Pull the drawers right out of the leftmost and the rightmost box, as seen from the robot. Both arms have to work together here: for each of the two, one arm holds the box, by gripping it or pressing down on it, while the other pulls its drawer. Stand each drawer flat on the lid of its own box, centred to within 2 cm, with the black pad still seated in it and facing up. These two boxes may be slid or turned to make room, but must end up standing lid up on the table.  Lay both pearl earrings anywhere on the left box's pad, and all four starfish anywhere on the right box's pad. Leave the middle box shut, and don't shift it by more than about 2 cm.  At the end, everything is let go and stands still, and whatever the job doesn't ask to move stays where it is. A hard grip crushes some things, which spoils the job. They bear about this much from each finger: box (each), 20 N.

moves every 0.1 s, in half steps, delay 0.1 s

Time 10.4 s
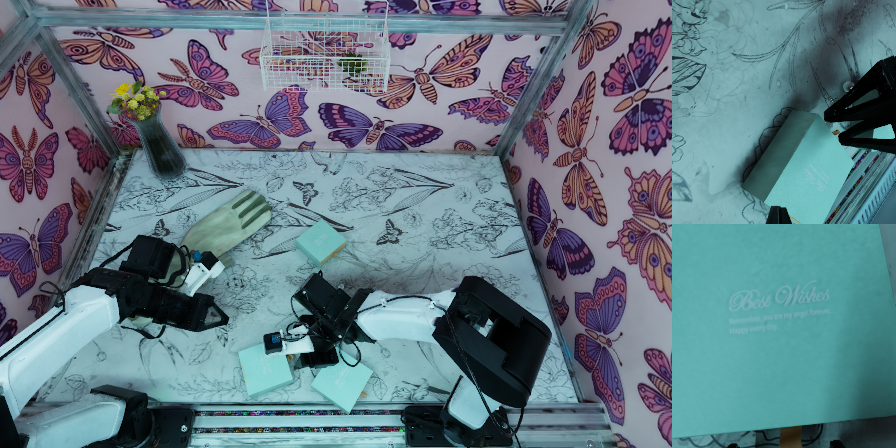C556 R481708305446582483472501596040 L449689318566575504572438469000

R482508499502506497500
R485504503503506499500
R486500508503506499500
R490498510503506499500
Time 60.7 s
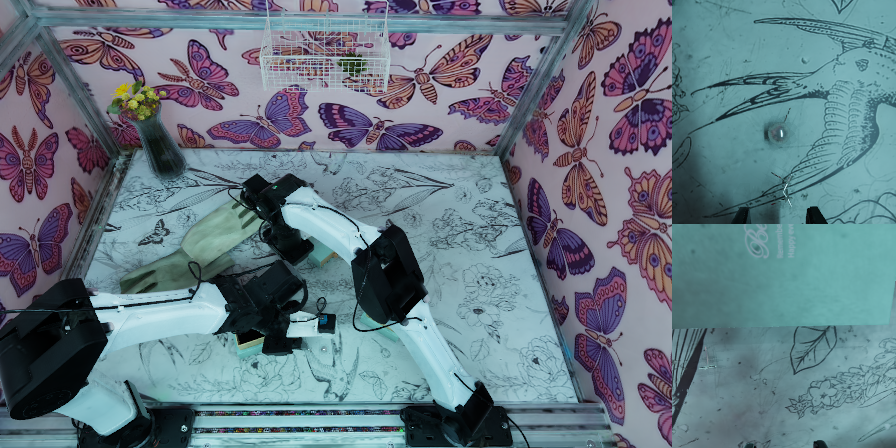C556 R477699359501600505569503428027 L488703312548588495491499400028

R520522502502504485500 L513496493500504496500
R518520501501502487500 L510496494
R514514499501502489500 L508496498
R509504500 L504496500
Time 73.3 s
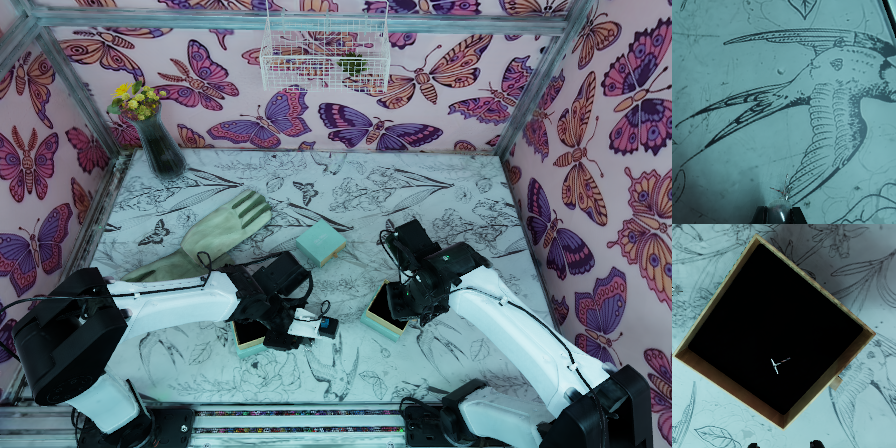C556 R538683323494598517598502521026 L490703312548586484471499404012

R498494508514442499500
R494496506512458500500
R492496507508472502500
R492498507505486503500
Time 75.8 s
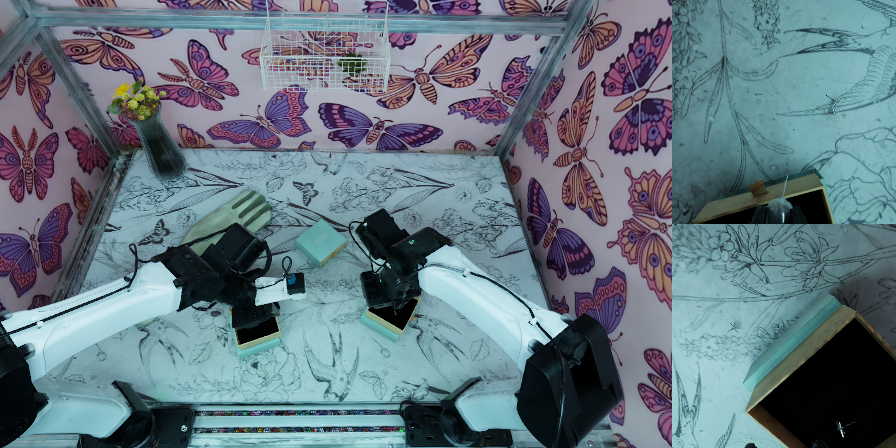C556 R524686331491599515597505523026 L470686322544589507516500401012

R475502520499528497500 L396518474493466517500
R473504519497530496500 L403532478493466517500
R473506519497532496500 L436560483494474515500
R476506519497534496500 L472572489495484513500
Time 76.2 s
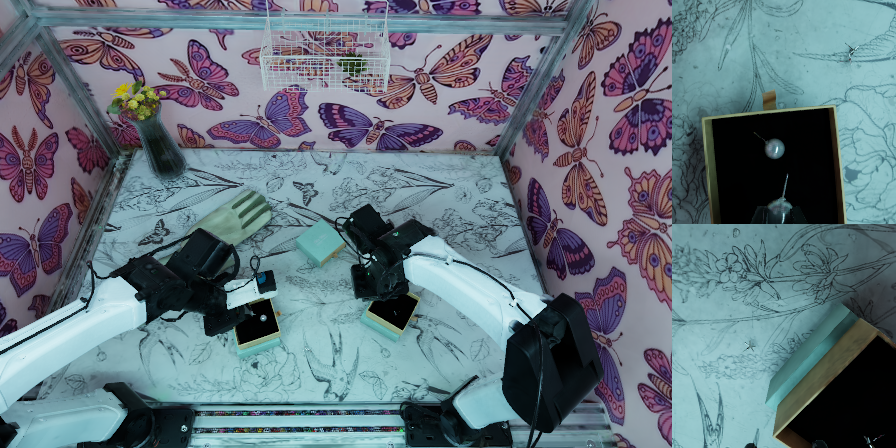C556 R519687334493599513599506512026 L457688320539591512531500405012

R479506513497534496500 L495564497497492510500
R481506510497534496500 L503550506501494507500
R483506506497536496500 L503530506503496504500
R485506503497536494500 L499520502503496504500
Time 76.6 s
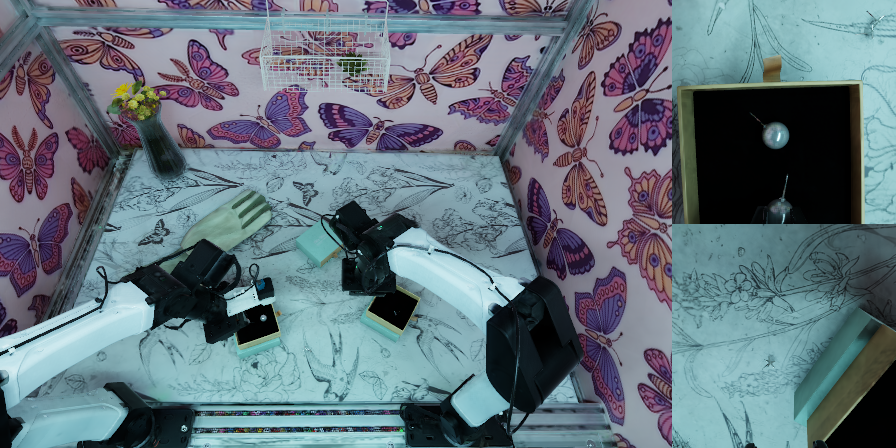C556 R515688336494599512600506497026 L457695320537592512534498406012

R488508500497536494500 L494516499503496504514
R489508499497534494500 L491516495502498505512
R494508494498536492500 L479490488499498506507
R495508493498536492500 L468460484499498506500
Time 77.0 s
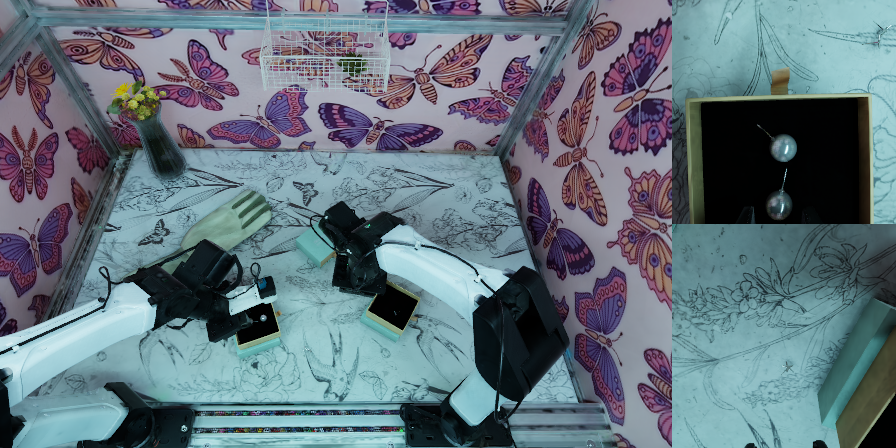C556 R512690336496599511598506482026 L457695321537592513534499406024

R497508489497536489500 L470440483498492508500
R501510487497534489500 L480428487497488510500
R502512485497534489500 L487450486490476513508
R504516484497534489500 L485476478485464519508
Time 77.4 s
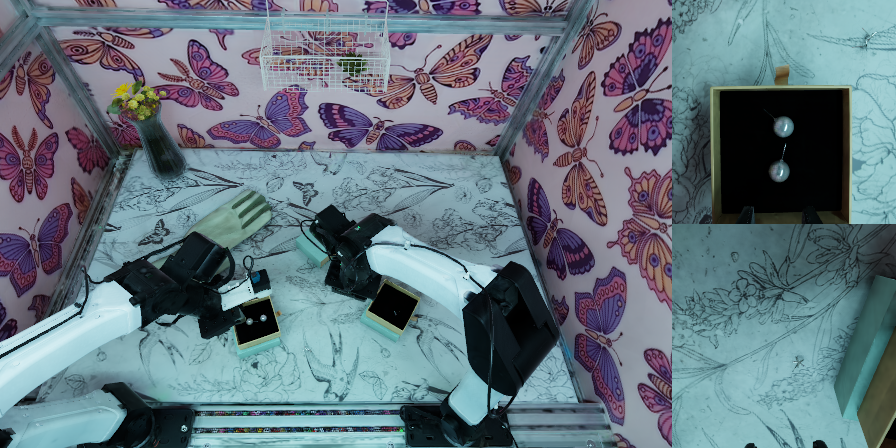C556 R509691335498600510595505468026 L456685321536592515539500408027

R505526487497532489500 L483494472483458522511
R509534489498528487500 L482500479486456522507
R509534491500522488500 L482500488489460519500
R512534491500516488500 L483500493493466517507
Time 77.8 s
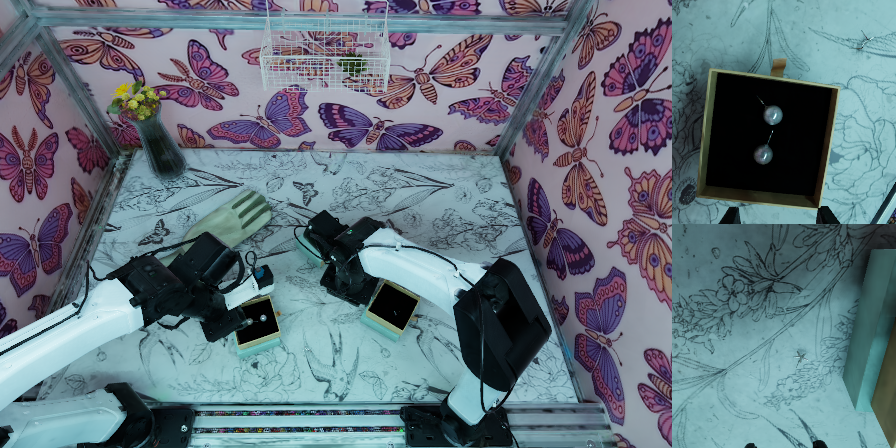C556 R508694333500600508590504456026 L456683317527595514553497415037

R511532492500512491500 L484498496495470513507
R513530493500510491500 L487498495498476512500
R512530495500510491500 L487498495499478511500
R510530494501508489500 L489498496499480511500
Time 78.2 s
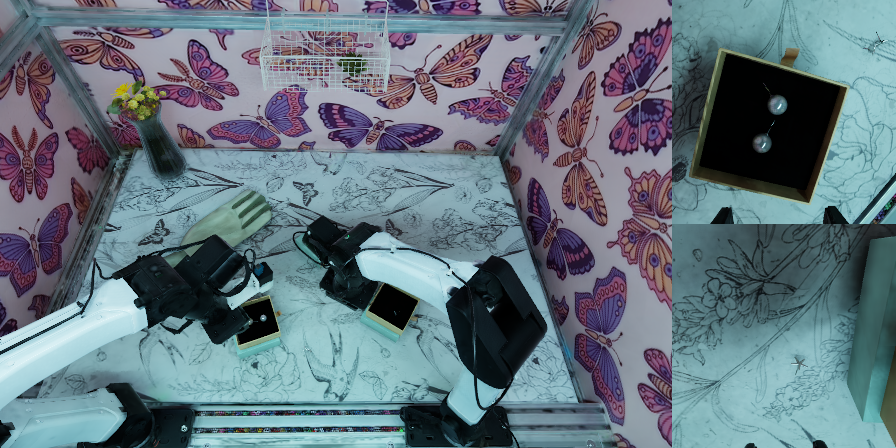C556 R508697333500600508588504452026 L456683316523596515562497422044

R511530492500508488500 L489498499499480511500
R513526493500506488500 L489496499499484511500
R513518493499504490500 L489498499500488509500
R516514493500504491500 L489498499501492507500
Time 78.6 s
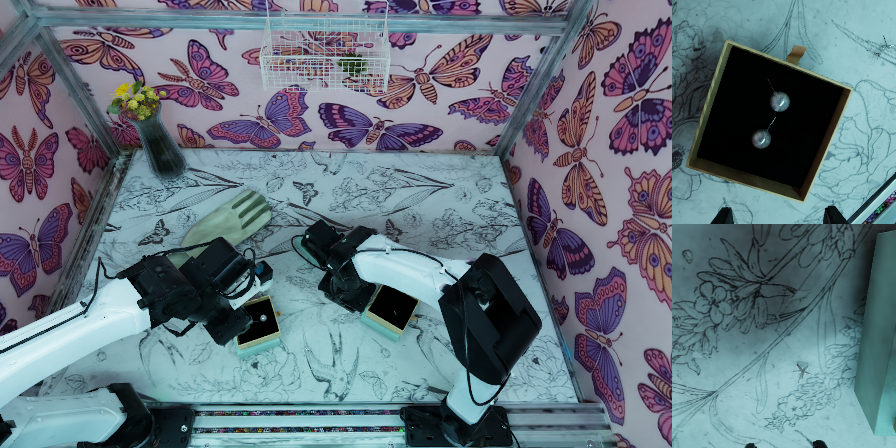C556 R508700333501600508587503450026 L456683316520597515568498426044

R516512493500504491500 L489498499501496507500
R517512491500502488500 L489498499502498508500
R516508493500502488500 L489498499502498508500
R514508492499502490500 L491498500502498505500
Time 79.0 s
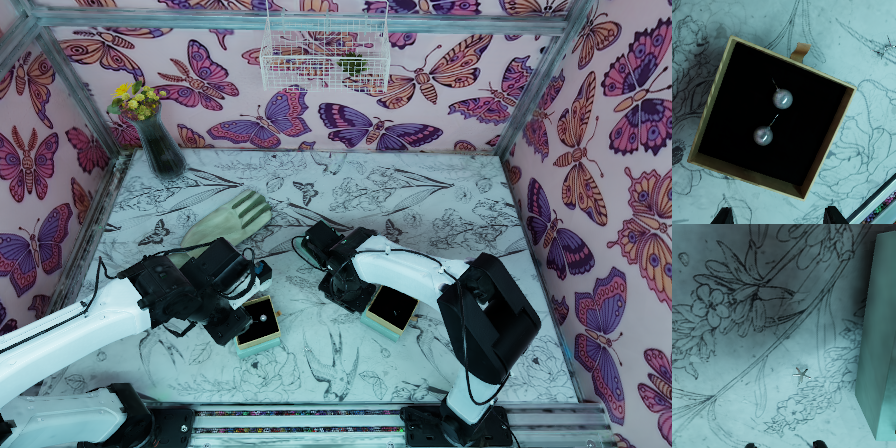C556 R508700333502600509586503450026 L455683316518597516569499427044

R514508492498502492500 L495498502
R511506492498500495500
R507504495
R504500497
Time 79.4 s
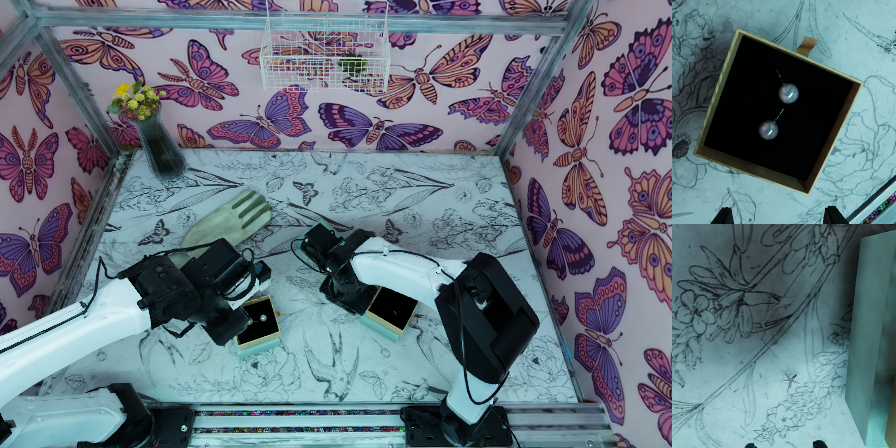C556 R510701332505600509586500449026 L454683316516597516569500428044

hold
hold
hold
hold
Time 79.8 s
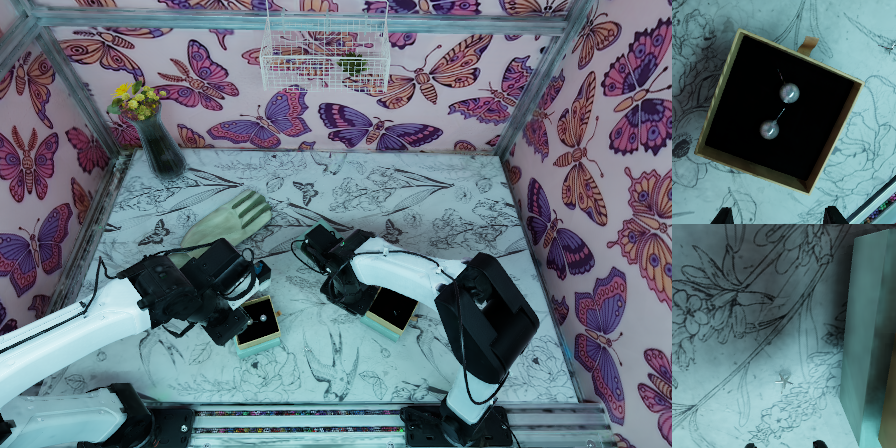C556 R510701332506600508586499449026 L454683316516597516569500428044

R499510502
R503524504
R503538506
R503546511
R499542518
R495534520504500505500
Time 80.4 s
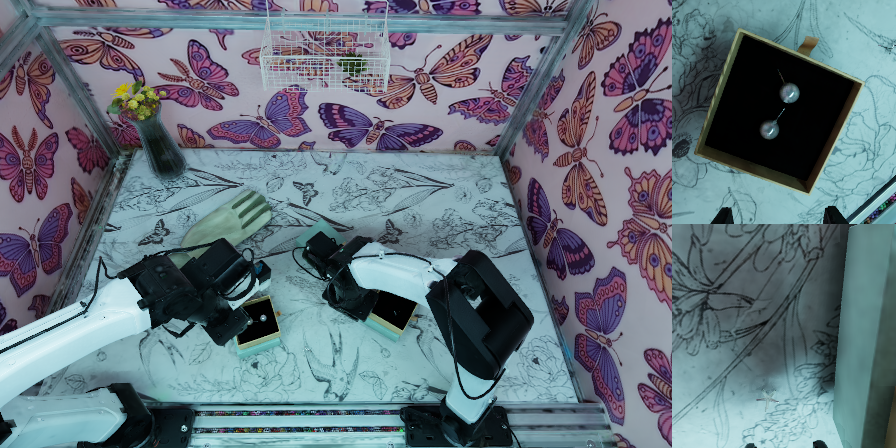C556 R512708331508600506586496449026 L454683316516597516569500428044

R494526522506500506500
R495522520504500505500
R497514517504500505500
R497508517
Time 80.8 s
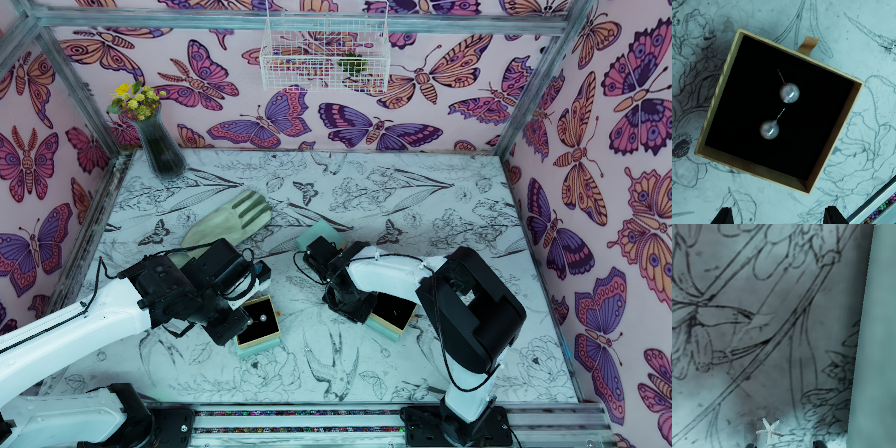C556 R511712332507600507586497449026 L454683316516597516569500428044

R498504515504500505495
R499502513503500504495
R500502512503500504494
R500502512503500504494
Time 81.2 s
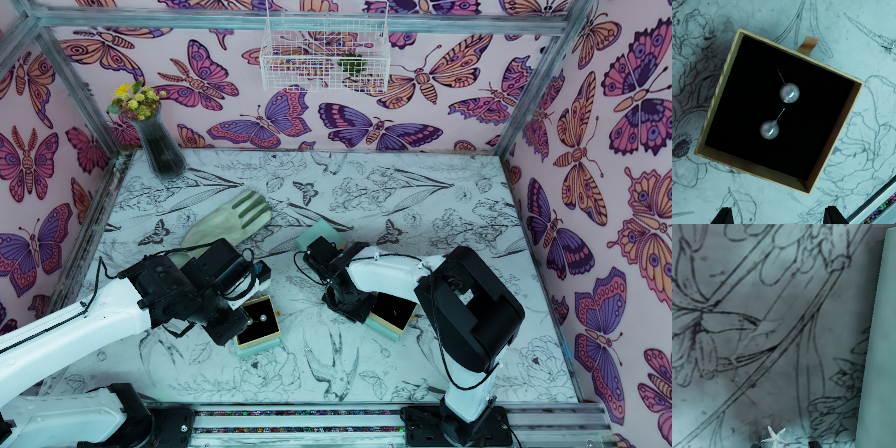C556 R511712332506600507586498449021 L454683316516597516569500428044

R500502509501500503494
R497500505501500503494
R496500503500500500494
R497500501500500500495
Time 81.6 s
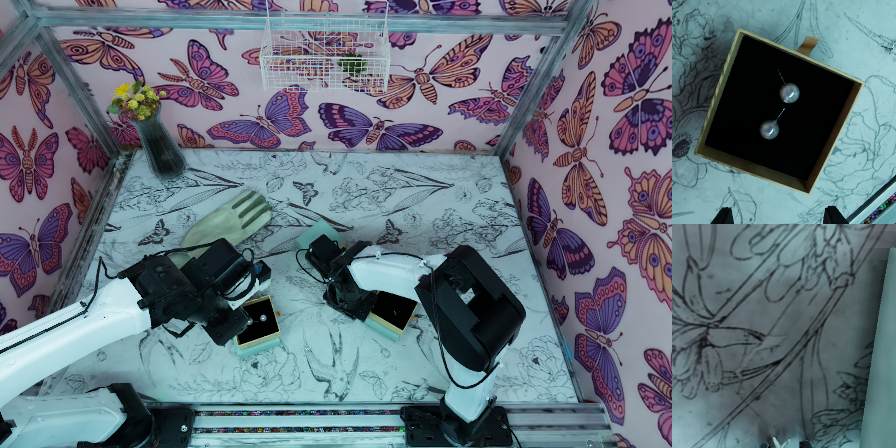C556 R511712333506600508586499449012 L454683316516597516569500428044

R497500501500500500495
R498500499500500500495
R498500499500500500495
R498500499500500500495
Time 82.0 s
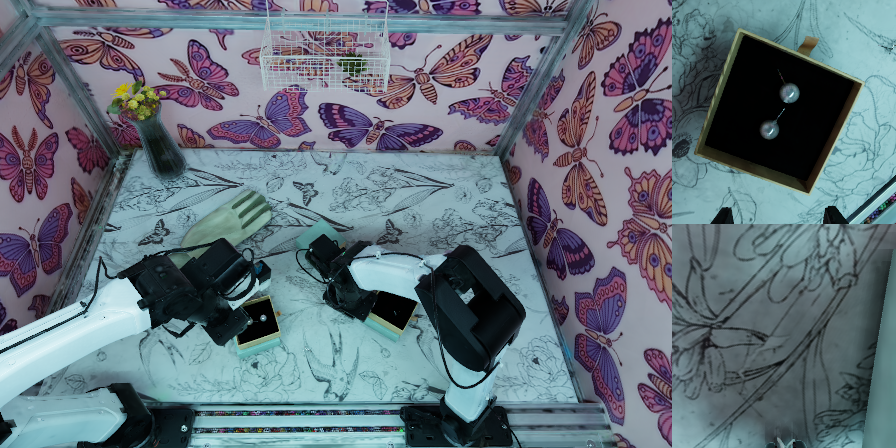C556 R511712333505600508586499449009 L454683316516597516569500428044

R500500500500500500495
R498482499500500500507
R497464496
R494440490
R490418485
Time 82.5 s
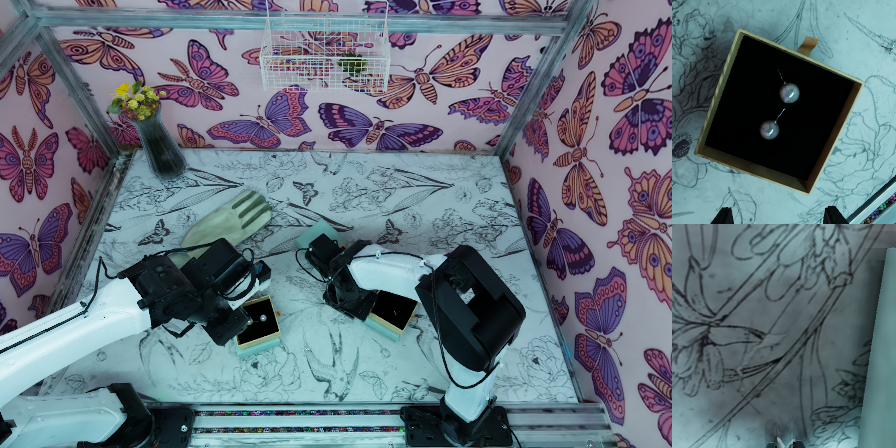C556 R511710333507600507586498449009 L454683316516597516569500428044

R490428485
R492448486
R501474487
R502482488
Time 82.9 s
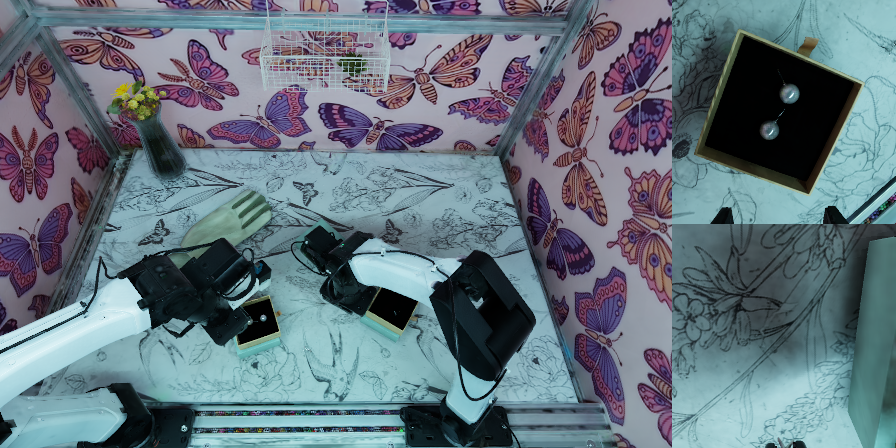C556 R510703332506600508587499450009 L454683316516597516569500428044

R499482493
R497482494
R495484497
R496486500
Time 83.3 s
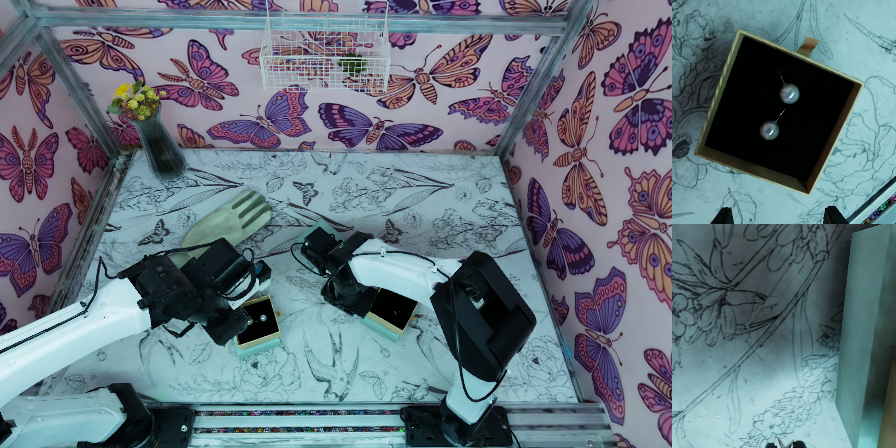C556 R510702331507600507586498450009 L454683316516597516569500428044

R496490503
R497496501
hold
hold
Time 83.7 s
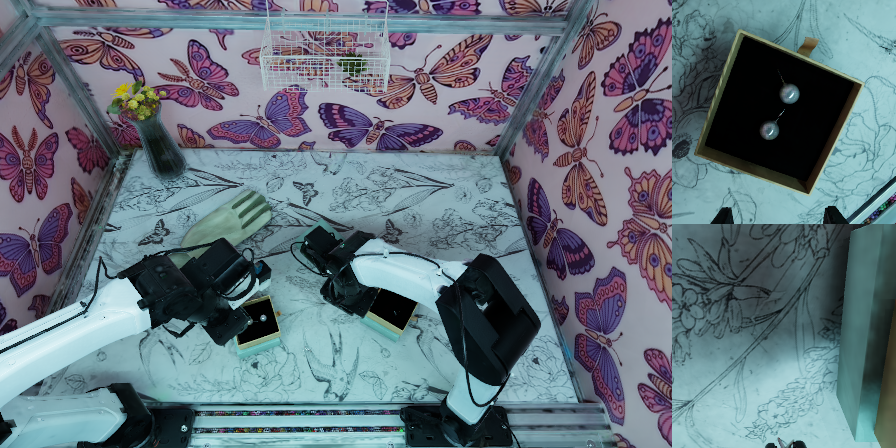C556 R510701331506600508586499449009 L454683316516597516569500428044

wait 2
R503472502
R508446502
R534434505
R562438507
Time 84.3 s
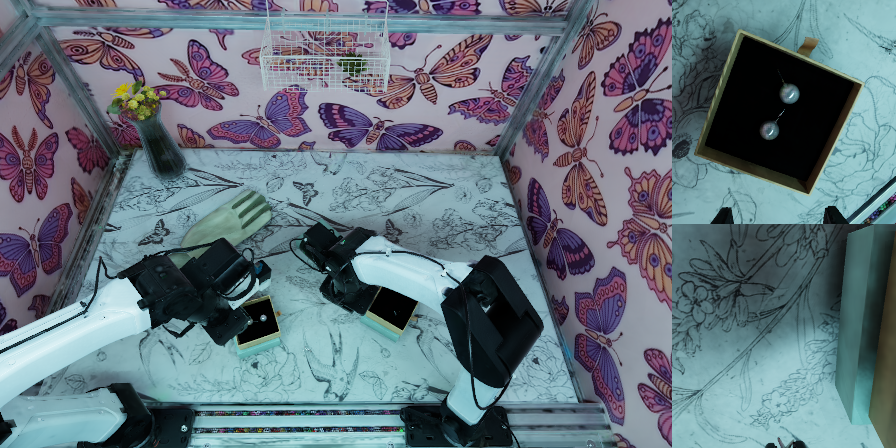C556 R509695332504599510586502449009 L454683316516597516569500428044

R581458502495500497500
R590474502492500493500
R591484498491496495500
R581496495491494495500
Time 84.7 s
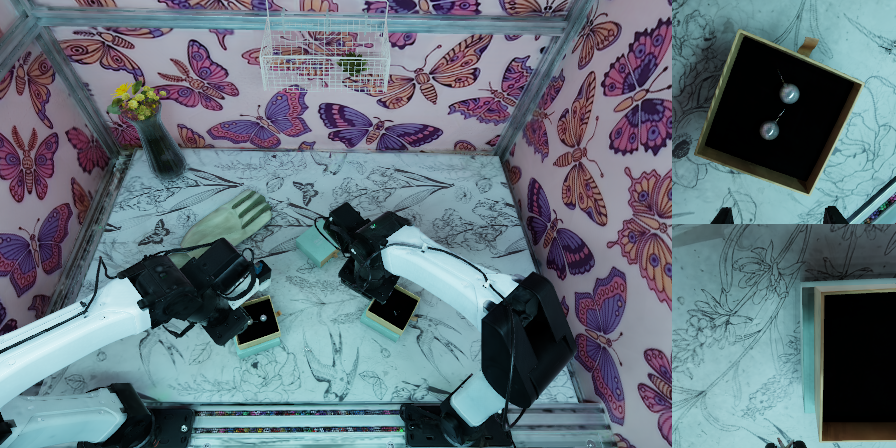C556 R521686335504599512584503446009 L454683316516597516569500428044

R573516493491492495500
R562534496491492495500
R543558497492492498500
R523568504496492500500
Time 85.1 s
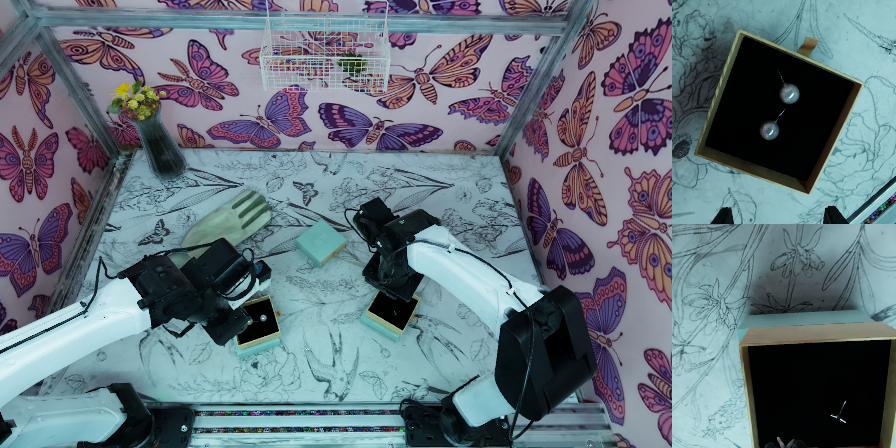C556 R532689334507599508584499445009 L454683316516597516569500428044

R505560507499492502500
R498550512501494503500
R498538512
R501530507
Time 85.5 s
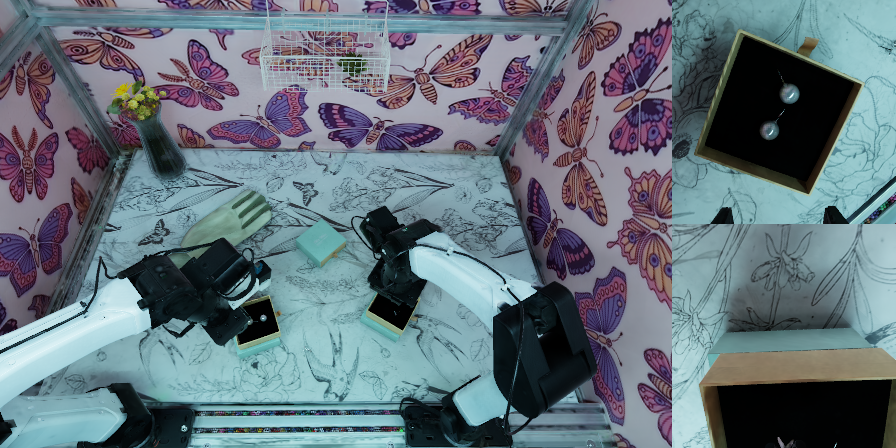C556 R533694335506599509585499447009 L454683316516597516569500428044

R501524503497496501514
R503522499496498500513
R504522497496498500509
R505522498
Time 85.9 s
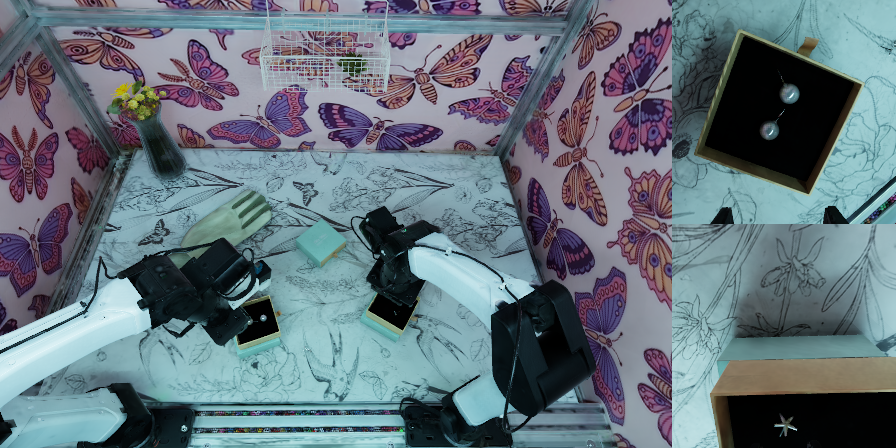C556 R533695336505599510585501448021 L454683316516597516569500428044

R504518497
R503510499
R499474497
R498442495
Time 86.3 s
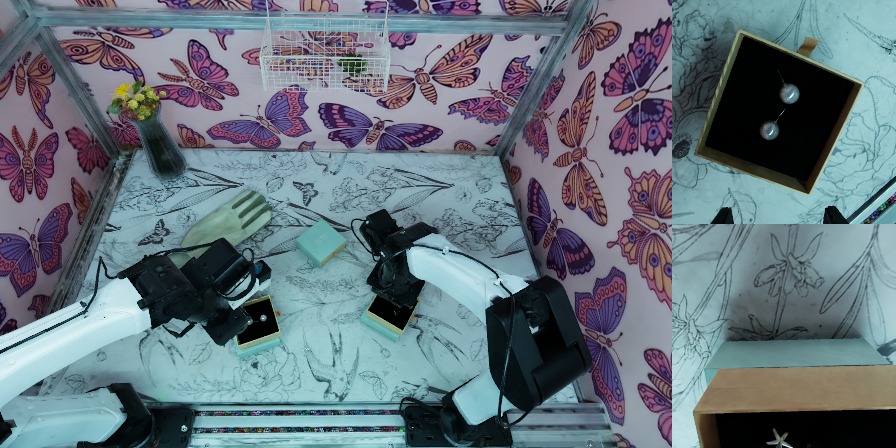C556 R533697335506600508586499448021 L454683316516597516569500428044

R492426493499492502500
R488420493501486503500
R485442482501472503500
R478466469497460501500
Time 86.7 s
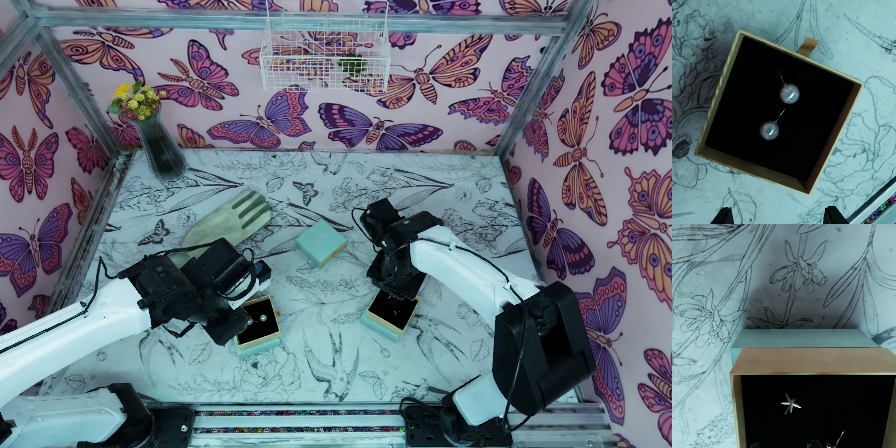C556 R532688336504600509588501452021 L454683316516597516569500428044

R471482466497452501500
R467486468499448502500
R468490471501448503500
R471494470503446504500
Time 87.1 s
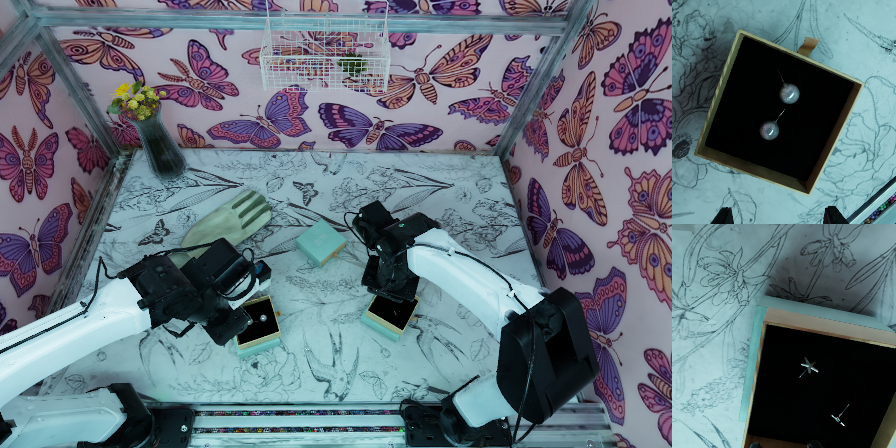C556 R527688332501600508597501474021 L454683316516597516569500428044

R468498471503446504500
R465498476504446505500
R462498478505446507500
R462498481505446507500
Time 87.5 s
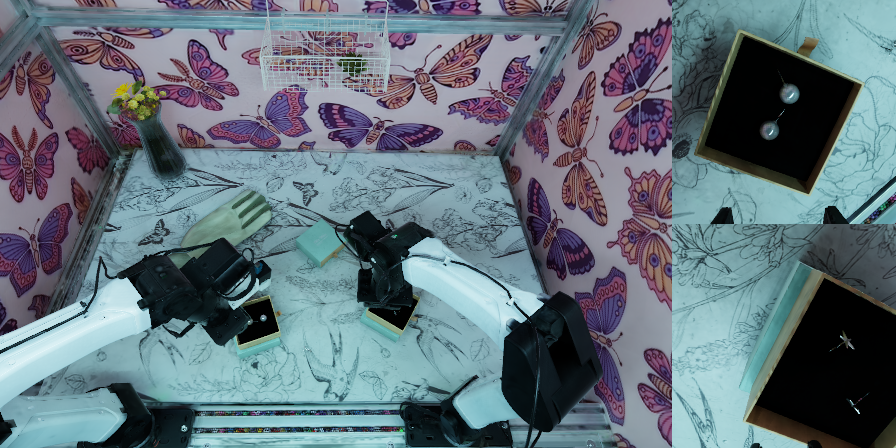C556 R524689327499600507600501500022 L454683316516597516569500428044

R463496479507444508500
R461496480507444508500
R460496478507444508500
R459496479507446508500
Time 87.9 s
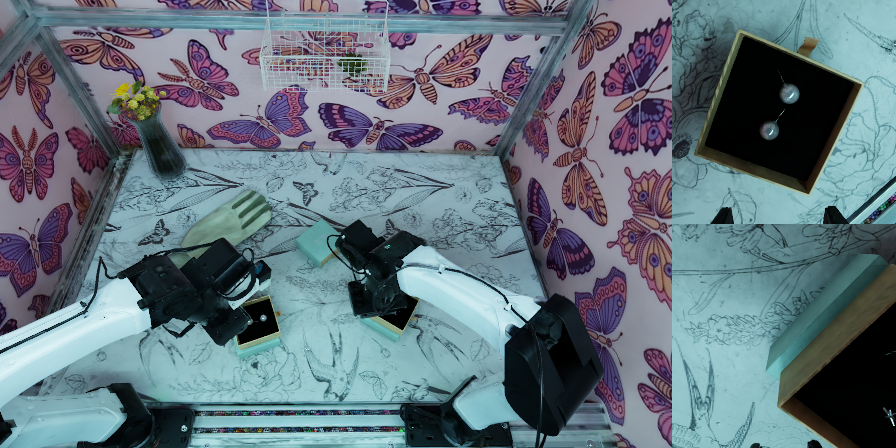C556 R519690324495600506596503526022 L454683316516597516569500428044

R459498479507446508505
R461496480509446509505
R462496478509446509500
R460496478509444509500
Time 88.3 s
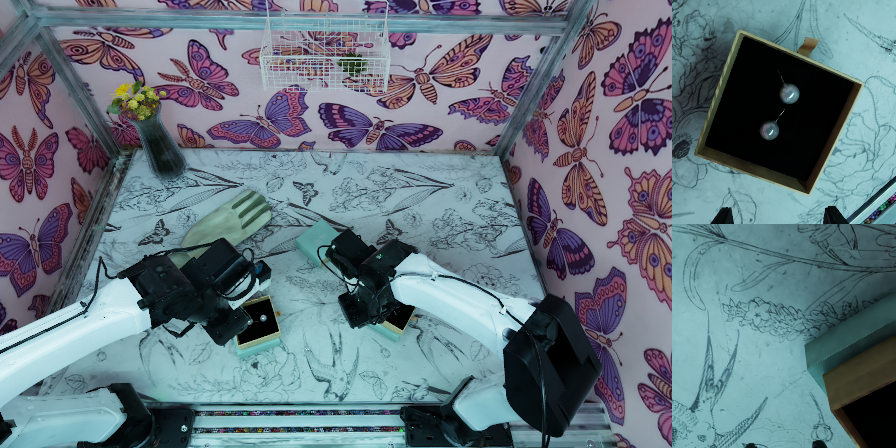C556 R515692321492599506586504550026 L454683316516597516569500428044

R459496479509444509500
R459496479509444509500
R459498479509446509500
R458498477509446509500
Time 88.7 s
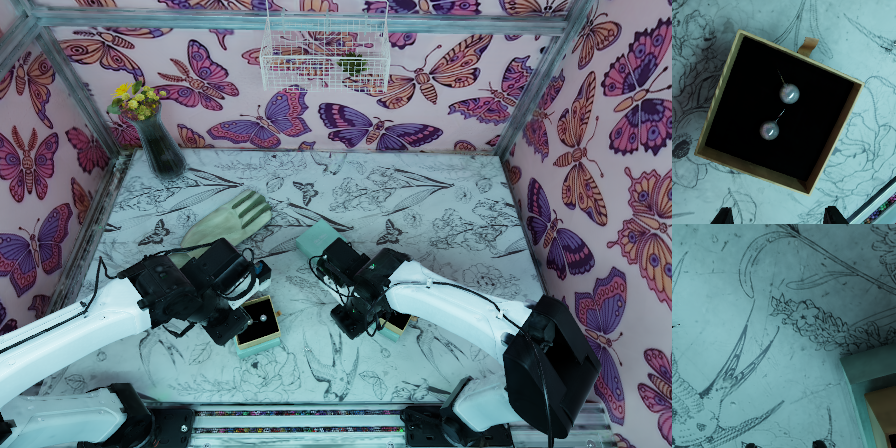C556 R510693318488599506570504571026 L454683316516597516569500428044

R458500477509446509500
R458502477506446510500
R458504477506444510500
R456506476507444508500
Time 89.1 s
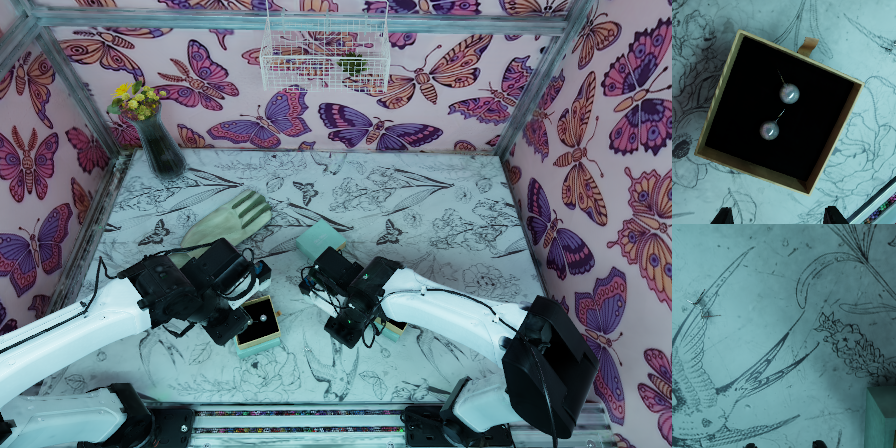C556 R505694315484598506549503587026 L454683316516597516569500428044

R457510474507444508500
R456512473507446508500
R467508481505460507500
R471512486502470508500
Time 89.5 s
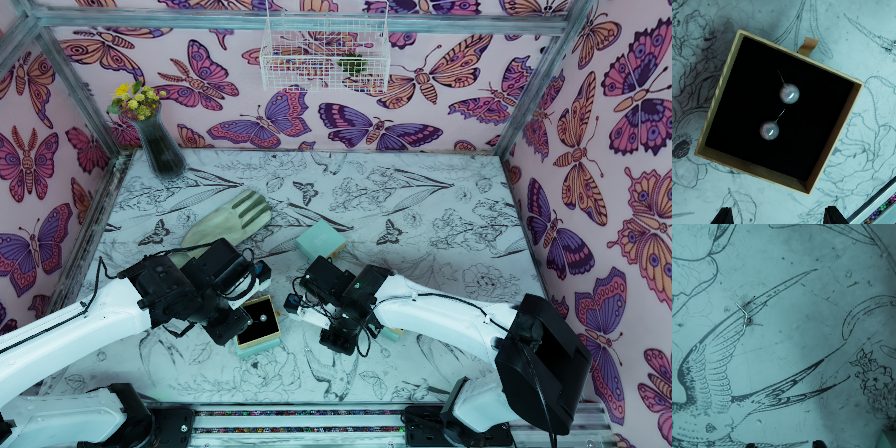C556 R501696312481598504526501597026 L454683316516597516569500428044

R475514488501478507500
R477518487502482505500
R477516487502484505500
R476512489502486505500
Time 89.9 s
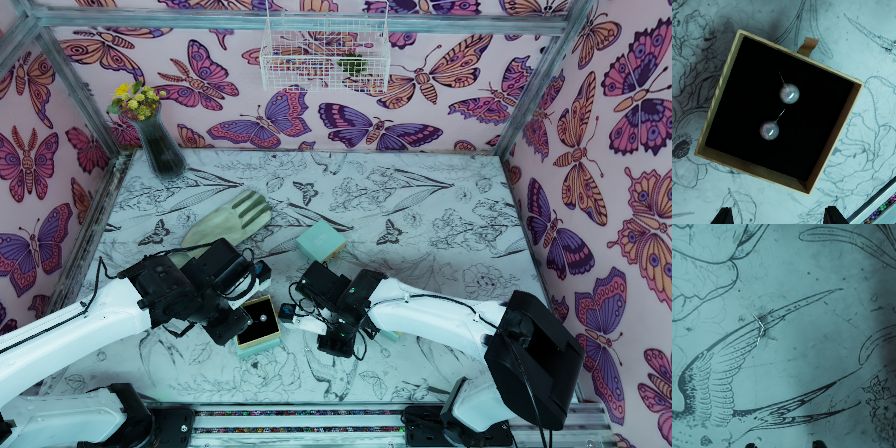C556 R499699311480598503518500598026 L454683316516597516569500428044

R477512492501488507500
R475512491499488506500
R481510489500490504500
R483504490500492504500
